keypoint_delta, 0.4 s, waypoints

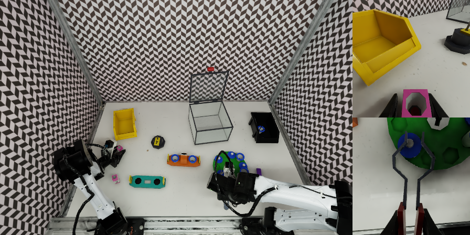R 206 804 244, 4 95 32, 100 -2 -7, 27. L -312 865 483, 53 31 79, 83 1 -56, 40. Camera 886, -1 77 63, 100 1 0

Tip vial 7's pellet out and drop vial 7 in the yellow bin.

L499502496502496500503497500
